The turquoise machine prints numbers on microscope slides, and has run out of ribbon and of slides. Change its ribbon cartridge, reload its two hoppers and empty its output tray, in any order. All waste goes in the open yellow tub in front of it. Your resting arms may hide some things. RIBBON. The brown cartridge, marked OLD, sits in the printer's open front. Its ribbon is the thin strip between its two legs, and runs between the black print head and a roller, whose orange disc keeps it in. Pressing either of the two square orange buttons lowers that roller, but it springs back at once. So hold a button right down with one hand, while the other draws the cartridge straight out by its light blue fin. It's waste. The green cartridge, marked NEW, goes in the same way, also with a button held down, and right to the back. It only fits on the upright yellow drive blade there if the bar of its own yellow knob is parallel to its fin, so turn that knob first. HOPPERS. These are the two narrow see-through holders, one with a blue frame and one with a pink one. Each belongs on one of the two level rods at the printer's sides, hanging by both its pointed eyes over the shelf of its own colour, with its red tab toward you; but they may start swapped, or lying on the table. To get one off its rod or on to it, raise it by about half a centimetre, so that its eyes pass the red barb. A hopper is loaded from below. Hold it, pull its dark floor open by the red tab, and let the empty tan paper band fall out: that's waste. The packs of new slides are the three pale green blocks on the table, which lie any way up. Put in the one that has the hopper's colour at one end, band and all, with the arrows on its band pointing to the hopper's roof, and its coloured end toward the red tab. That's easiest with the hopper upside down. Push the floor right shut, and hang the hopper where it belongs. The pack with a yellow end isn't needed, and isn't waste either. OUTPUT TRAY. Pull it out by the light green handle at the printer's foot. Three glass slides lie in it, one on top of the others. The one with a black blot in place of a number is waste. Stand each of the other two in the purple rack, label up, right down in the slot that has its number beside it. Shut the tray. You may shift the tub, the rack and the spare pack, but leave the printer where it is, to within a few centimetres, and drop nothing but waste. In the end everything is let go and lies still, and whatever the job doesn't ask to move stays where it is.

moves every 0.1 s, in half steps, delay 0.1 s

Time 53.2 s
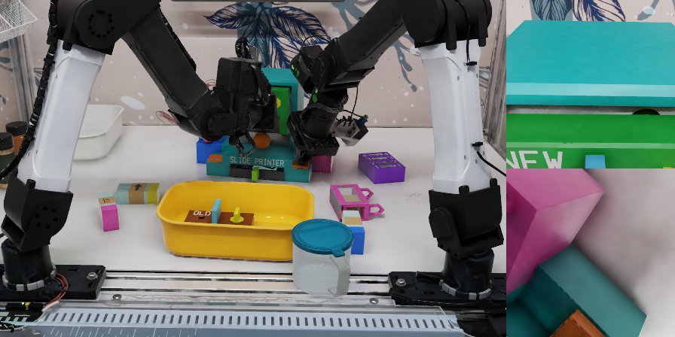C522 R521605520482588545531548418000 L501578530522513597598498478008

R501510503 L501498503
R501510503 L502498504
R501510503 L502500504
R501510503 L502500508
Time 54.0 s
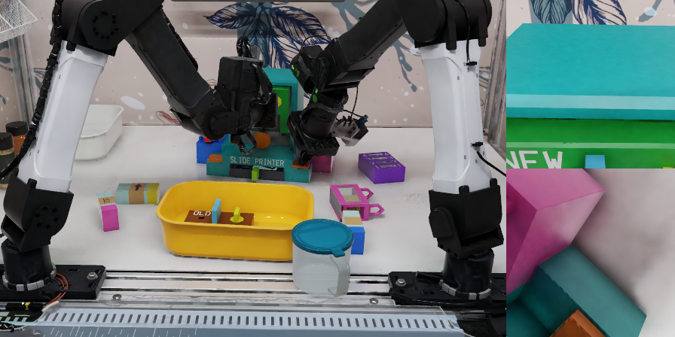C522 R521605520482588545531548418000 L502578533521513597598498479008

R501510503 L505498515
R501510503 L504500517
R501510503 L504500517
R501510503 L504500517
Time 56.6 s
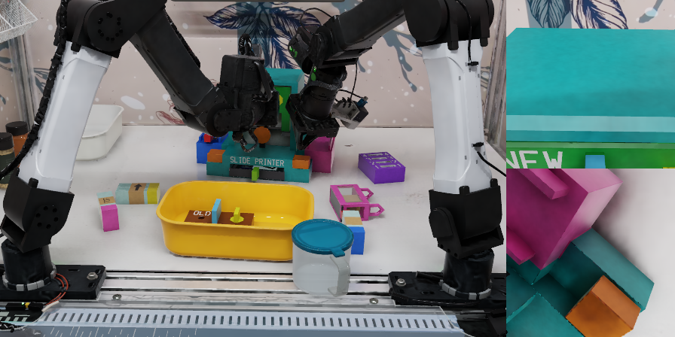C522 R521596520483589542532545417000 L503578536522513597598498478008

R500498504
R502504501
R503504499
R503504499
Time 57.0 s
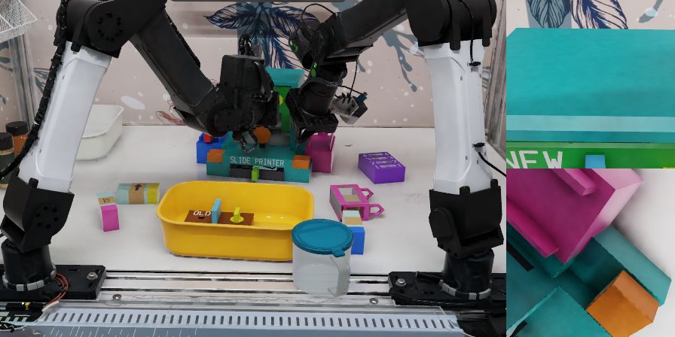C522 R520595522482588544532548418000 L503578536522513597598498478008

R503506499
R501506498
R501506498
R501504498
R501504498
R501504498
R501504498
R501504498
R501504498
R501504498
R501504498
R496480476 L500500500500500500516
R491454457 L500500500500500500516
R494454461 L494504475498500499514
R494460471 L484514450
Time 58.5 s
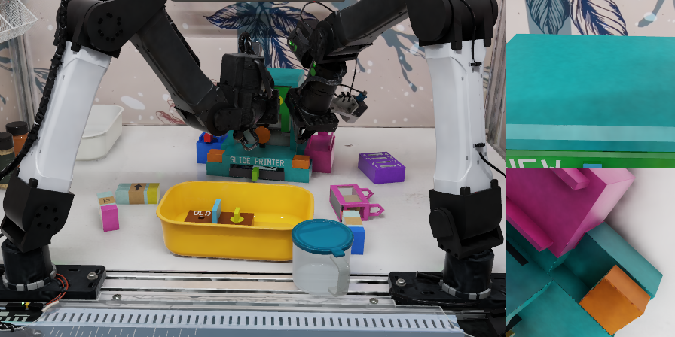C522 R520593519482588543533547418000 L503577536522511597598497478022

R501478487 L480528417491504504500
R504492493 L482526395490508505500
R501492494 L473524422485510505500
R500490496 L453532462482508506500
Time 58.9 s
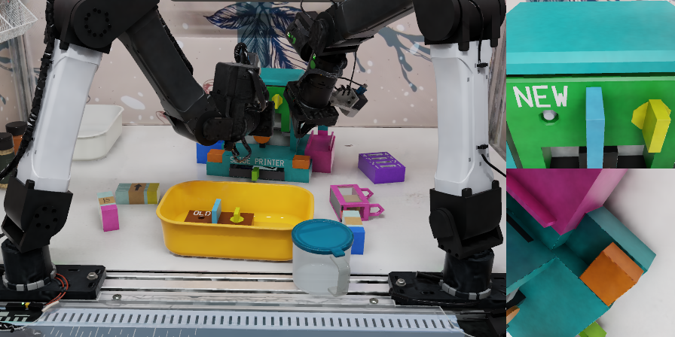C522 R520590517482588543533547418000 L501581525525516596597500475023

R499490497 L418550496474504508500
R498490499 L390568510466502510500
R497490501 L389568516466502510500
R497492501 L404560519468502506500
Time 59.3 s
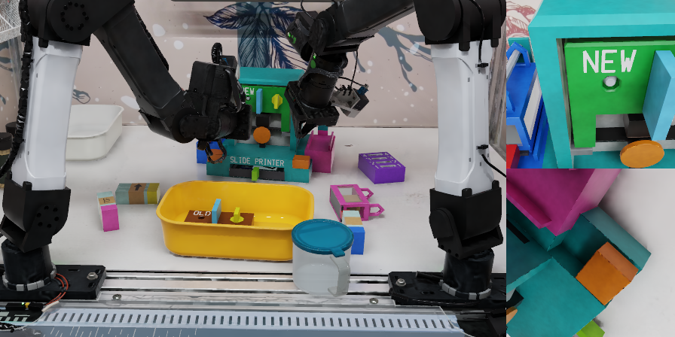C522 R520590516483589543532546417000 L488584527524524594597500475023

R497496501 L424550510474502505500
L433548499475502503500
L458536503482502503500
L481524516488500500500
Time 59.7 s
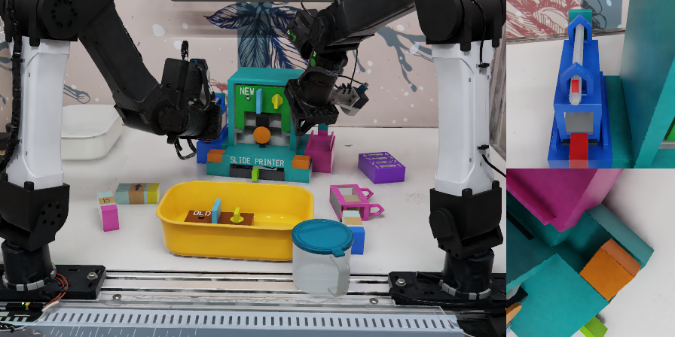C522 R520589516482588544532547418000 L475589532521532592598499478023

L495520511490500501500
L504520505491502499500
L500528493489502503500
L497532489488500504500
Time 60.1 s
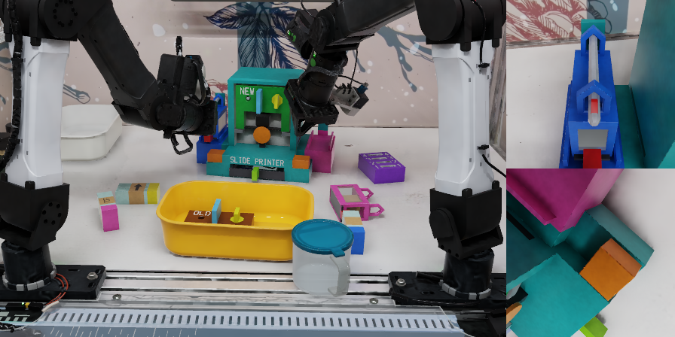C522 R520589516482588544532547418000 L474587535522532592598497478023

L495532490488500504500
L495532490489500503500
L496526491492500502500
L495522492493498503500
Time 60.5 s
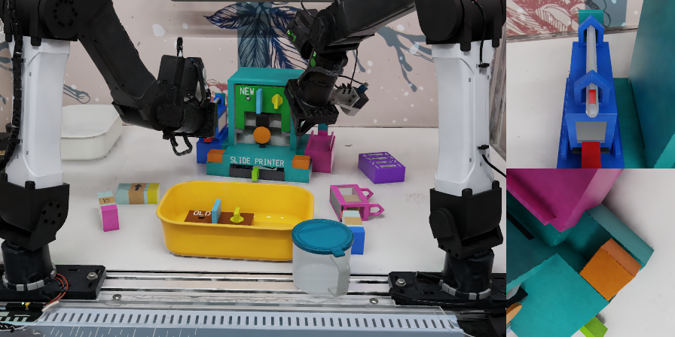C522 R520589516482588544532547418000 L474589535522534591597498477023

L497516493
L496510495
L498506496
L498504496
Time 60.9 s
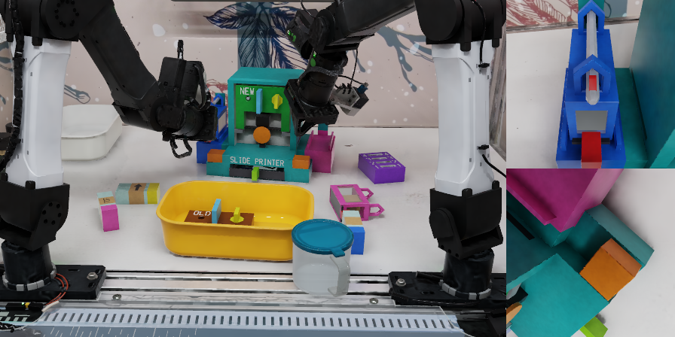C522 R520589516482588544532547418000 L474591534522537590597498478023

L498502496
hold
hold
hold
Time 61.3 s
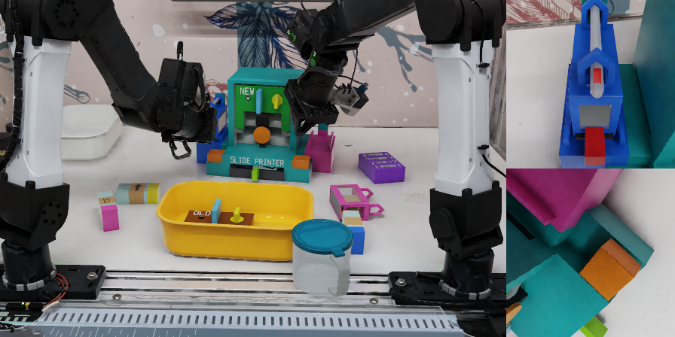C522 R520589516482588544532547418000 L473592534521537590598498478023

hold
hold
hold
L509506536501502498527
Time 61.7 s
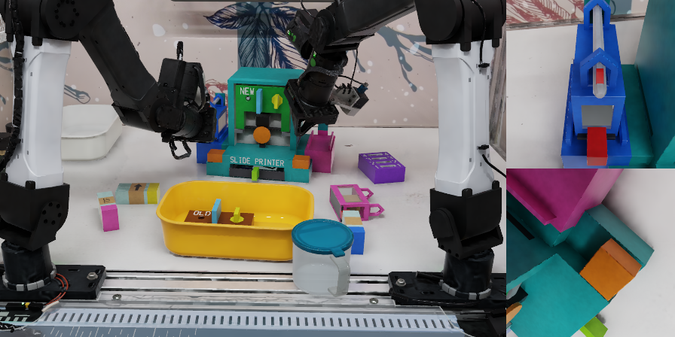C522 R520589516482588544532547418000 L473592534520537591598498479023

L517514572501502498527
L521510569502504497514
L516492547505504496500
L513482532504506498500
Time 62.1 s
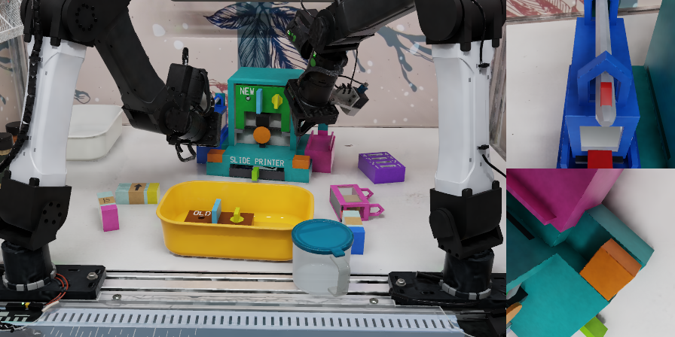C522 R520589516482588544532547418000 L474596541519539590598498480049

L518484539503508499500
L517486548503506499500
L512494545
L513494541
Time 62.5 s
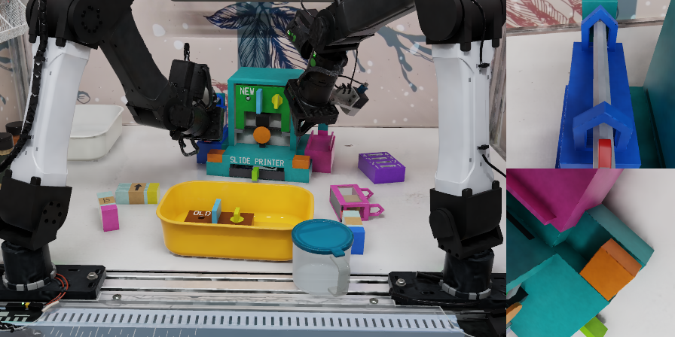C522 R520589516482588544532547418000 L475595546520538590598497480049

L515490540503504499500
L514486534504504500500
L511486523504504500500
L507490516
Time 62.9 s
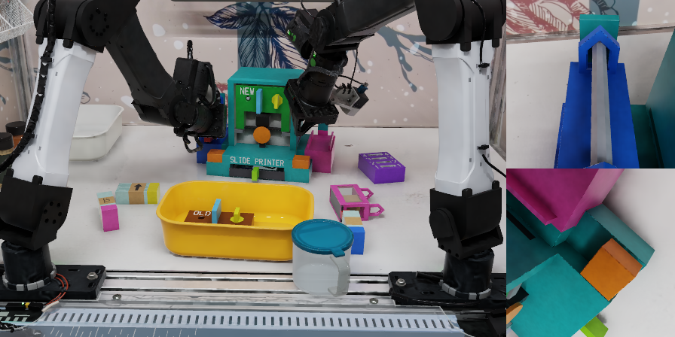C522 R520589516482588544532547418000 L476595550520538591598497480049

L506490513
L506490513
L506490513
L506490513
L505492510
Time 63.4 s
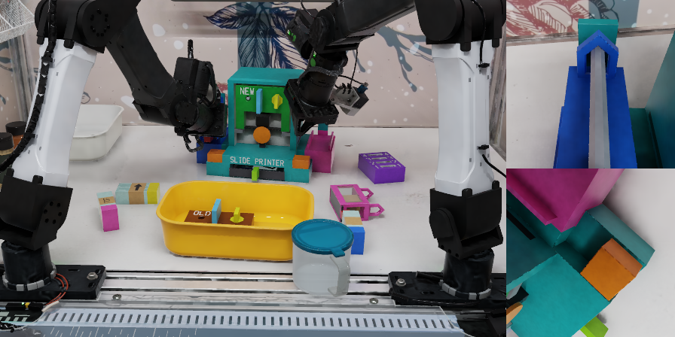C522 R520589516482588544532547418000 L477594551520537591598497480049

L504496505
hold
hold
hold
